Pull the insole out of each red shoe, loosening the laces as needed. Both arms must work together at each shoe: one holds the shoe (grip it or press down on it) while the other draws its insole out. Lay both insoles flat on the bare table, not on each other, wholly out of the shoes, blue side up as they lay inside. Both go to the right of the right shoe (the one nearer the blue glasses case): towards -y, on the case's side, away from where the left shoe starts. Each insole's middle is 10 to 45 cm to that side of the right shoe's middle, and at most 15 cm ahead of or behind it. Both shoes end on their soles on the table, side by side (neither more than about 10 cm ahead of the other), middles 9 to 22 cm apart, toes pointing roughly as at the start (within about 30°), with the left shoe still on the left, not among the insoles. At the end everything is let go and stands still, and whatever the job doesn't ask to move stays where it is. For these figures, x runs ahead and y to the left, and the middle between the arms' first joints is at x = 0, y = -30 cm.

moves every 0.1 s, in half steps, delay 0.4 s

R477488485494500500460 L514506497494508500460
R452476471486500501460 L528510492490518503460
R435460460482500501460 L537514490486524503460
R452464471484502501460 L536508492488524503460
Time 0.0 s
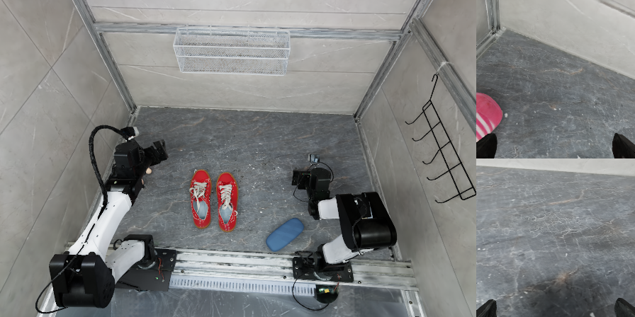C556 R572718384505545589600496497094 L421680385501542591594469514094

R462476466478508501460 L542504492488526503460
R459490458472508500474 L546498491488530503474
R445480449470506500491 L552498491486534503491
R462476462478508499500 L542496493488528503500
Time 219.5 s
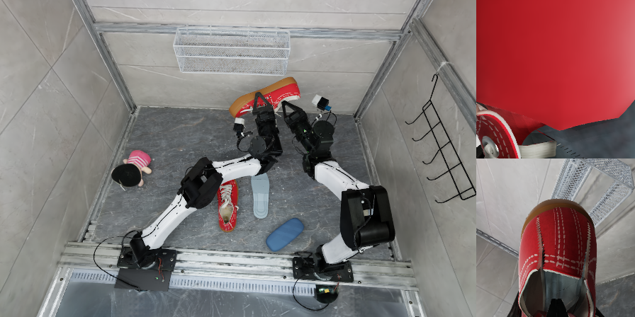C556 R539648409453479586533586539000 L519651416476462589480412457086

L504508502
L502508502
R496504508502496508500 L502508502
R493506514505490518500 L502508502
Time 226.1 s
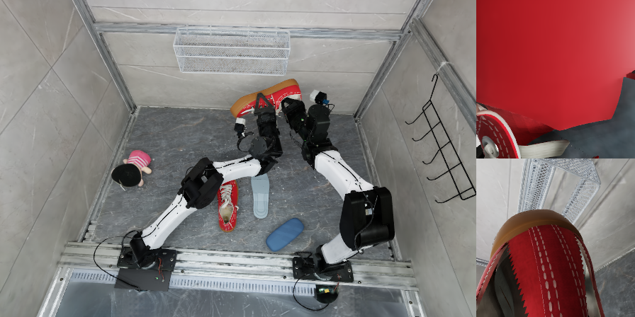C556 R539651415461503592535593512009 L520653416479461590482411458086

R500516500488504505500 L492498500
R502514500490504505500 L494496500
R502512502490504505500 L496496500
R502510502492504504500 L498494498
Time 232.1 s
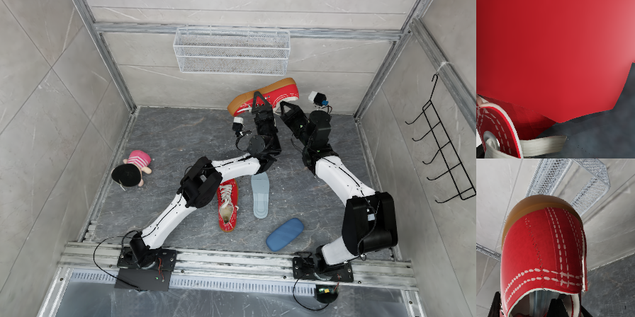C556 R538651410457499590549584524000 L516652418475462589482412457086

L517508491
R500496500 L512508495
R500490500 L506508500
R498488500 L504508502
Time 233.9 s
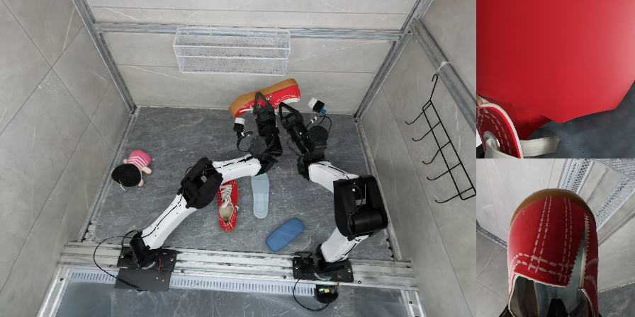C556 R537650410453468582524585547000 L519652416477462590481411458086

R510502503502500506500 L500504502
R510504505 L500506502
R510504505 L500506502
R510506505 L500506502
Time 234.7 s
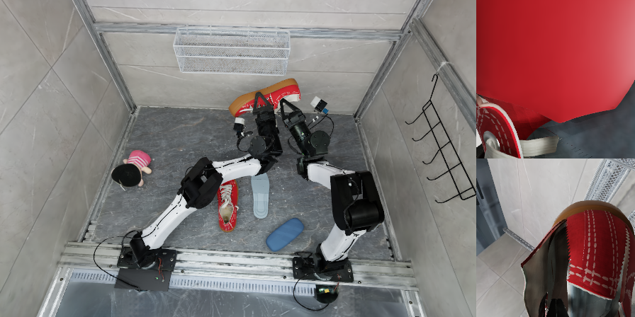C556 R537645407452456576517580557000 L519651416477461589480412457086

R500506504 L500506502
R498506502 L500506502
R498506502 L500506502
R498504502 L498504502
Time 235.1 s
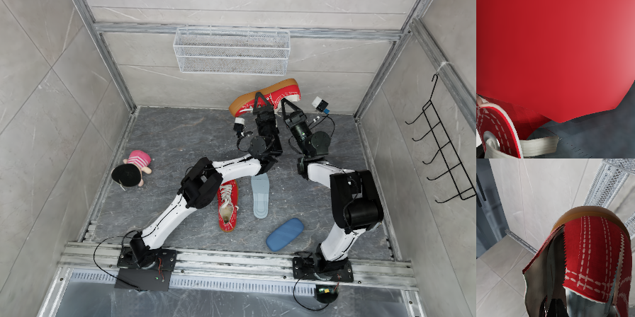C556 R538645408453455576516580558000 L519651416477461589480412457086

R498504502
R498504502
R498504502
R498504502
hold
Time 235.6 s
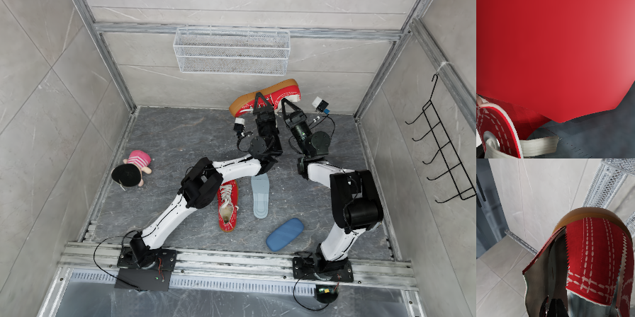C556 R538645408454455576516580557000 L519652416477461589481412457086

hold
hold
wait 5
R502510506486504497500
R503520512470510494500
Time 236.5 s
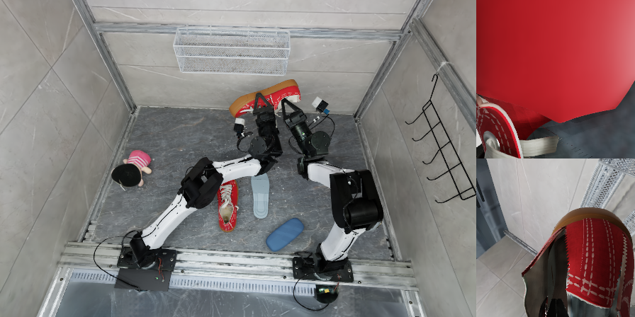C556 R538645408454456577516581557000 L519652416477462590481412457086

R503516510470510494523
R502500502480508495523 L498496498
R498494498490506497517 L498494498
R496494500494504498500 L498494498
R492486504 L498494498
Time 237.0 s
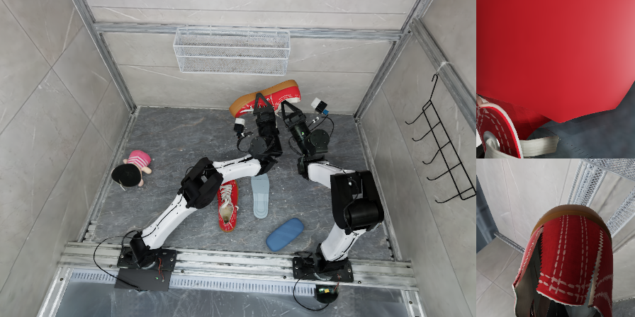C556 R539649410456467583520587546014 L519653416478462590482411458086

R490476507 L498494498
R488470507 L498494498
R489468511 L500494498
R489470513 L502494496
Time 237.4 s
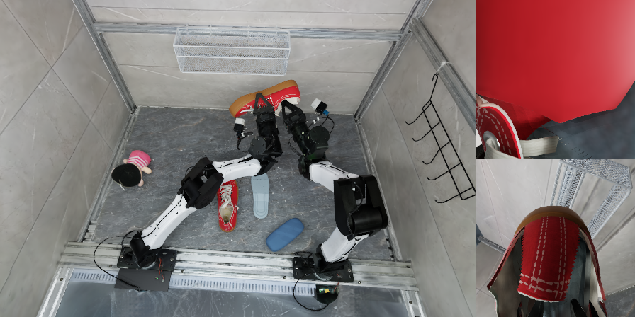C556 R539652411458472586522589540022 L519653416477462590482411458086

R489474515504500500500 L502494496
R491478515 L502494496
R491478513500500498500 L504494496
R492480508 L504494496
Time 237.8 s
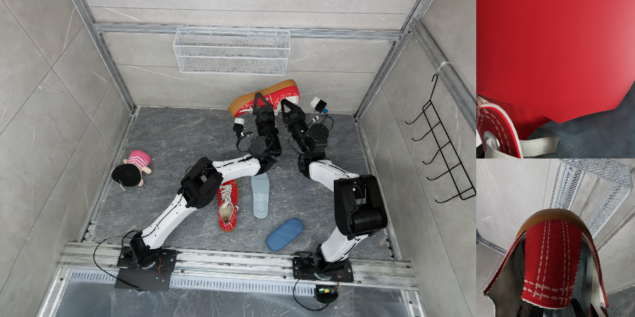C556 R539650413457472586522589540022 L518653417477462590482411458086

R492482504 L504496496
R492482502 L504494496
R492482500 L504494498
R492480500 L504494498
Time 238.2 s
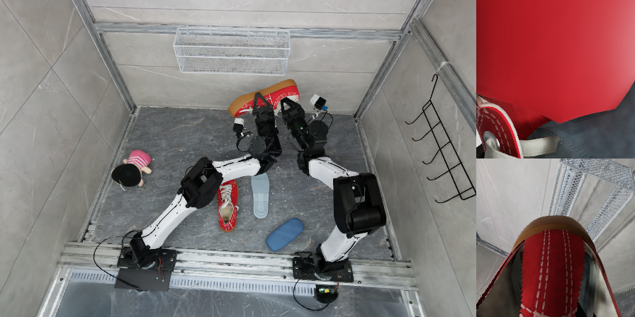C556 R538649415458473586522589539022 L518653417476462590482411458086

R494482500 L504496498
R496488498 L504500498
R496492498 L504502498
R498496498 L506502498
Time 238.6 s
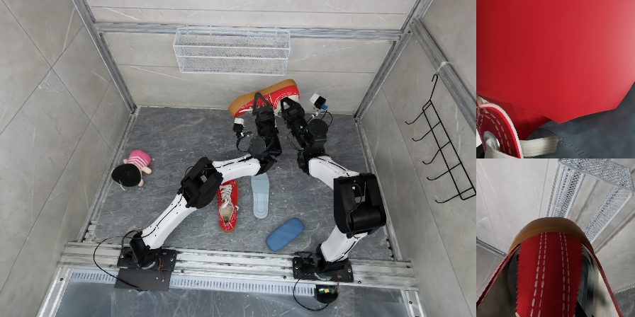C556 R538649415458473587523589539022 L518652417476462589481411458086

R498496498 L506504500
R498496498 L506502498
R498496498 L506502500
R498496498 L504502500
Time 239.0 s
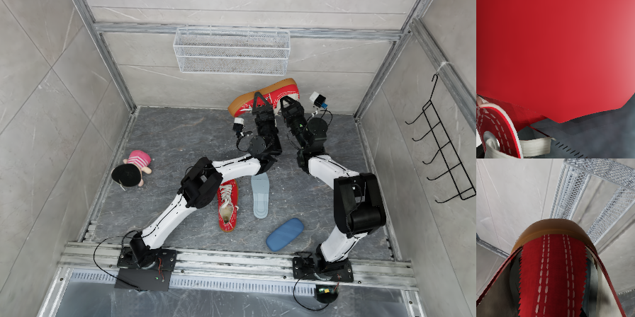C556 R538647415458473586523589539022 L518652417476462589481412457086

L504502500
L504502500
L504502500
L504502500
R502498498488504499500 L504502500
R504498498476508495500 L504502500
R504498496470510494493 L504502500
R504496494470510494493
R504496494476510493500
R504496494482510493500 L504504500
R504494494486508495500 L504502500
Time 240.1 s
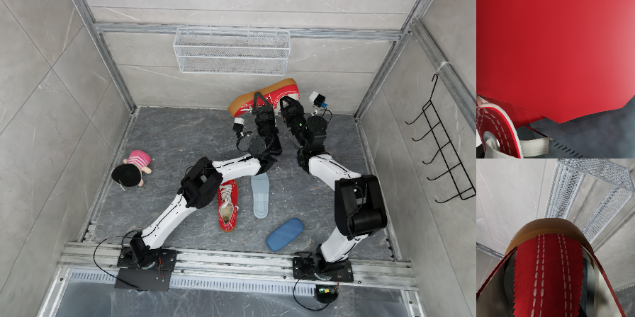C556 R538648416459481589526592531020 L518652416476462589480412457086

R504492494488508495500 L504502500
R502490494492504496500 L504502500
R502488494 L504502498
R500486494 L504502498
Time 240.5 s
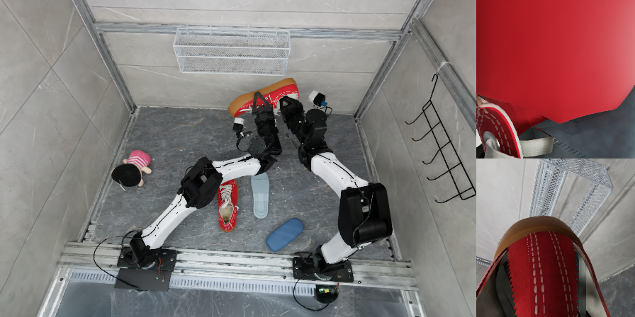C556 R538649415463494593531593519016 L518652417476462589480412457086

R500484494 L504502498
R500484494
R500484494
R500484494
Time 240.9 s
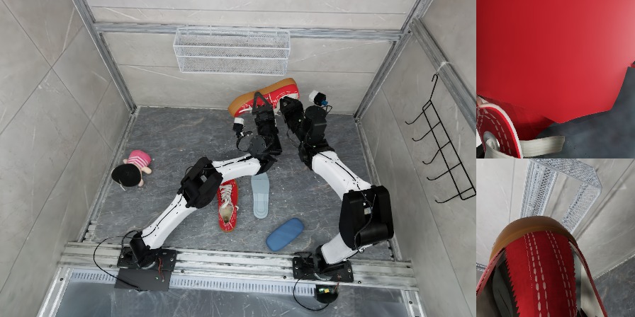C556 R538650415464499593533593514016 L518652417476462589480412457086

R500484494
R498484496
R498486496
R498486498
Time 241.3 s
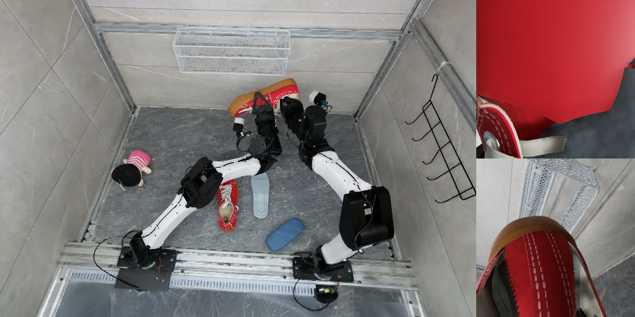C556 R539650415465500594534593513015 L518652417476462589481412457086

R500486498
R500486496502500502494
R500486496500502500494
R500486496498502498500
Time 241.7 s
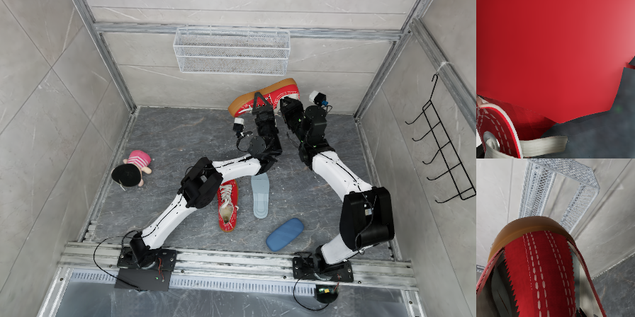C556 R539650415465500594534593513015 L518652416476462589480412457086

R500488498496504496500
R500488498496502496491
R500486498498502496491
R500486498498502496493
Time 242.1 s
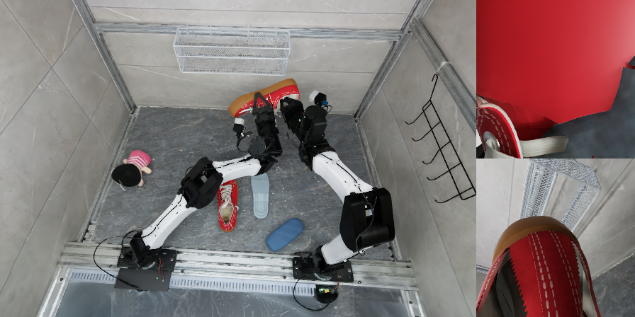C556 R538649414465500594534593512009 L518652416476462589480412457086

R500486498500502498494
R498482496500502498494
R498480496502504498494
R498476494
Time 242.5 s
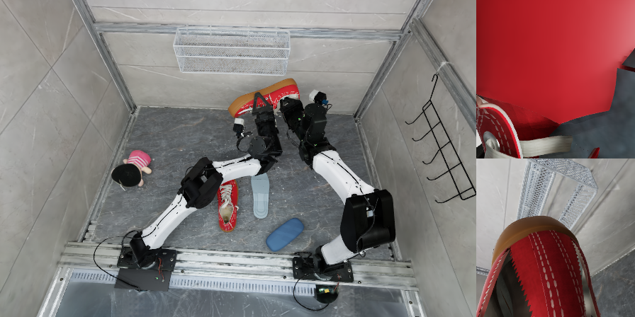C556 R538649414466504594537593509007 L518652416476462589480412457086

R498474492506504500494
R499474490506504500494
R499474486506504500494 L500502504
R499474484506504502494 L500504504496498504490
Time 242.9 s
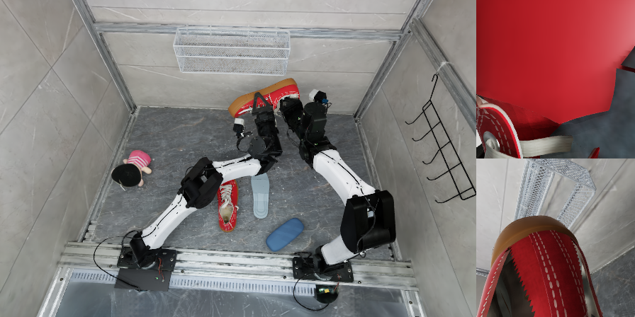C556 R538649414467506594539592508006 L518652416476461589479413456086

R499474482508504502494 L500506504494498506490
R499476482508504502494 L498510506494496506490
R499480482508502502494 L498514508492496506490
R499484482506502502494 L499520510490494507490
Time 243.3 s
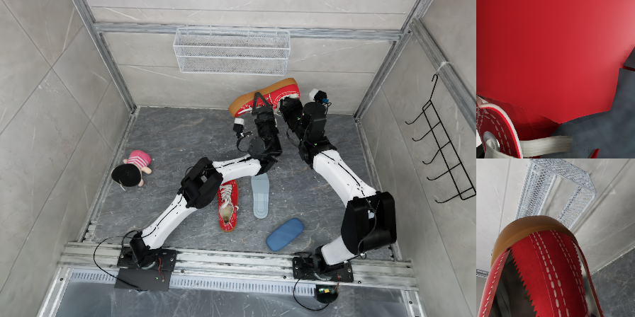C556 R539647413469505595541591508006 L519651415477460589477414455086

R499486480506502502494 L497522512490494509490
R497486480506502502494 L495522514488492509490
R497484478508502502494 L495524514488492509490
R495486478508502502494 L493524516489490511490
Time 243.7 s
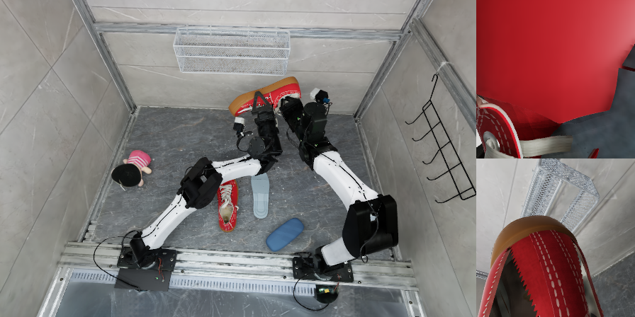C556 R539646412471504596543590509006 L519649415478459588475415454086

R495486476508500502494 L491526519487490511490
R491486481508500502494 L487526521487488511490
R489488485506498502494 L487528525487488513490
R487488489506496504494 L484528527485488513490
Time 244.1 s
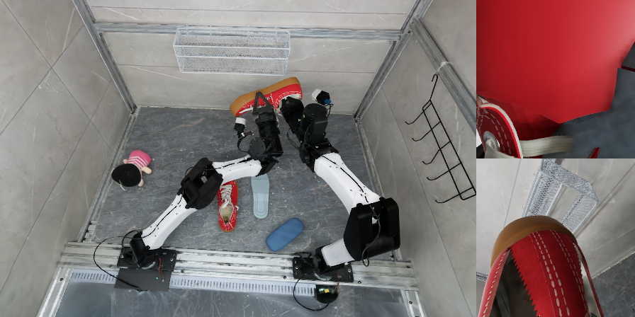C556 R540645410473503596544589509006 L520649414479458588473416453086

R489488489506496504494 L486530527485488513490
R489490489506496504494 L486530527485486513490
R489490489506496504494 L486530527485486513490
R487490491506496504494 L486530527485486513490
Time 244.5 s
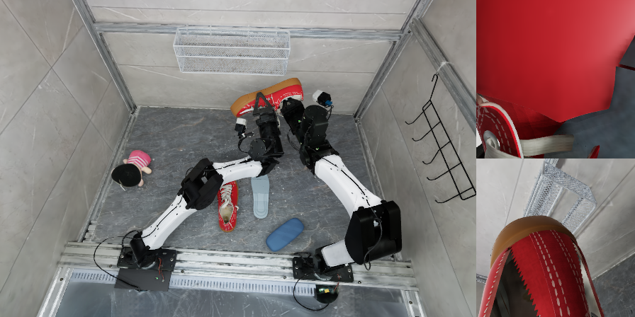C556 R540645409475503597545589509006 L520648413479457588472416453086

R487490491506494504494 L484530527485486513490
R487490491506494504494 L484530529485486513490
R487490491506494504494 L484530529485486513490
R488490493504494504494 L484532529485486513490
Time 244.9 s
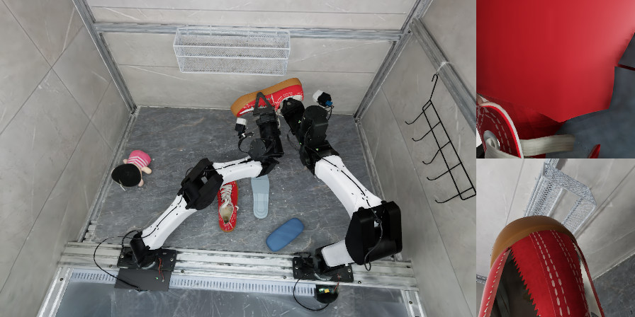C556 R541645409475503597545589509006 L521648413479457588472416453086

R488490493504494502494 L486530527485486513490
R488490493504494502494 L484530527485486513490
R488490493504494502494 L484530527485486513490
R489490491506494500494 L484530527485486513490
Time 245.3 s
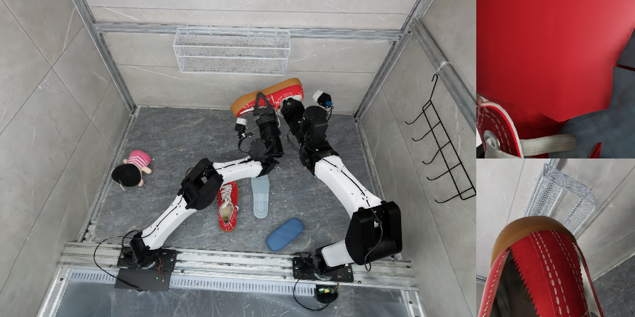C556 R541645409476502597545589509006 L521648413479457588472416453086

R489490491508494496494 L486530527485486513490
R491488488508494494494 L486530527485486513490
R493488488510492491494 L484530527485486513490
R493488486511492487494 L484530529485486513490
R495488486511492485494 L484530529485486513490
R495488486511492485494 L482532529485486513490
R495488488511492485495 L480532529485486511490
R497488486511492487495 L480532531483486511490
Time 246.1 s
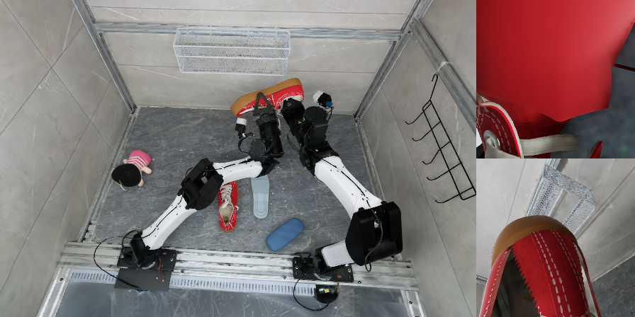C556 R541644408476502597546588510006 L521648412480457588473416453086

R497488486511492487495 L480534531483486511490
R499488486509492487495 L480534531483486511490
R499488486509492487495 L480534531483486511490
R499488484509492485495 L480534531483486511490
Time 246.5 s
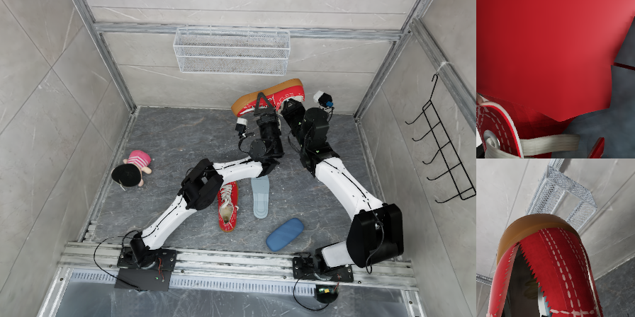C556 R541644407476501597548587511006 L521648412480456588473416452086

R499488484509492485494 L478534531483484511490
R499488482509492485495 L478534533483484511490
R499488482509490487495 L474534536483484511490
R499488484509490487495 L474534538483484513490
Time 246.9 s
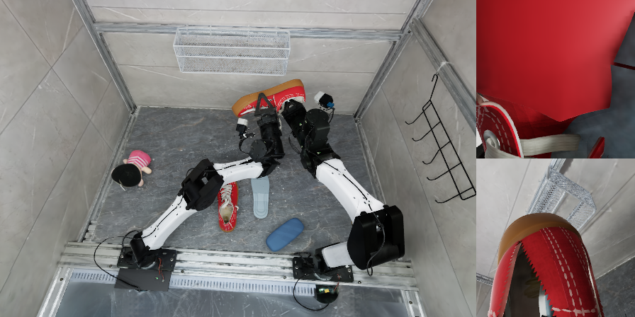C556 R542644406476501597549586511006 L522648411481456588472416452086

R497490488507490490495 L472536540483482511490
R493490490507490490495 L470536540481482511490
R493490490507490490495 L470536540481482511490
R493490490507490490495 L470536540481482511490
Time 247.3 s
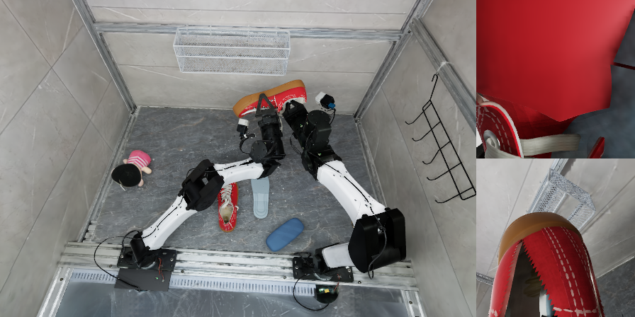C556 R543644405477500597551585512006 L523647410482456588472417452086

R493490490507490490495 L472536538481482511490
R493488490507490490495 L470536538483482511490
R493488490508490492495 L470534538483482509490
R493486490508490492495 L472534536483482509490
R493486490508490492495 L472534536483484509490
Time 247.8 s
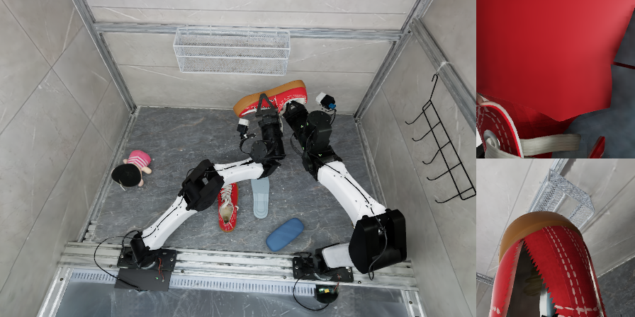C556 R543644405477501597552585512006 L523647411482456588472417452086

R495486488509490489495 L472534536483484509490
R495488486509490489495 L472534536483484509490
R495486484509490489495 L472534534483484509490
R497486482509492489495 L470532534484484507490
R497484482509492489495 L470532532484484505490
R497482480511492489495 L470530532486484503490
R497482480512492491495 L470528530486486501490
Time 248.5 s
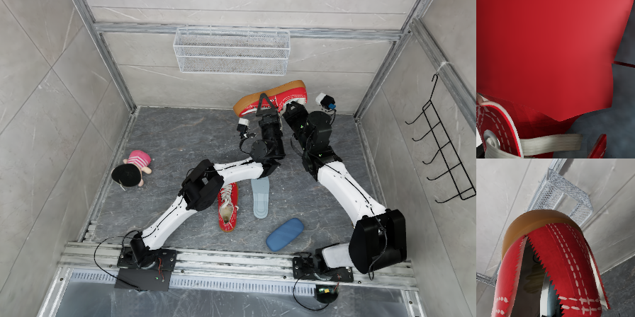C556 R543645405477501597552584511006 L523648411483456588474416453086

R497480480512492491495 L468528530488486501490
R497478480512492491495 L466526528490486499490
R497476480512492493495 L465524526490486497490
R497476480512492493495 L465524526490486495490
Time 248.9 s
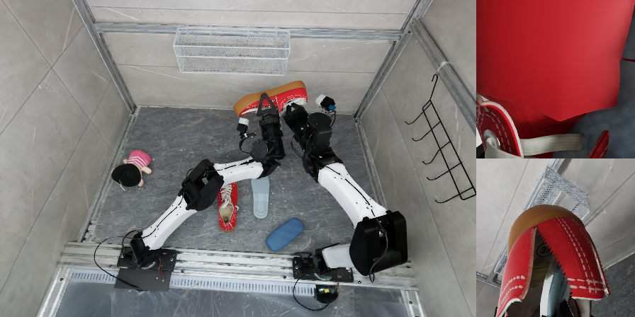C556 R543646404477502597554583511006 L524649412483457589478414454086

R497478480512494493495 L465524526492488494490
R497478482512492493495 L464524526492488494490
R495478484512492495495 L464524528492486494490
R493478486512492495495 L462524528490486495490
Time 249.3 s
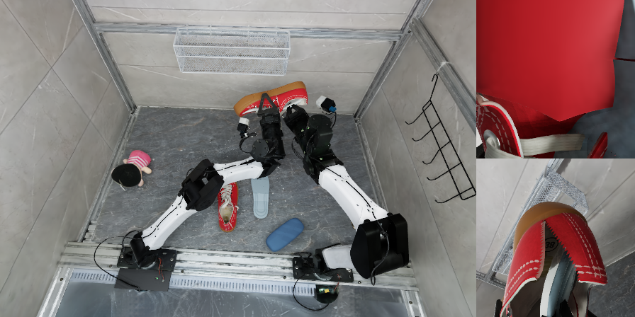C556 R544646403477502597556582511006 L524649412484458589479413455086

R493478486512492495495 L462524528490486493490
R493476486512492495495 L462524528490486493490
R493476486512492495495 L462524528490486493490
R493478486512492495495 L462524528490486495490
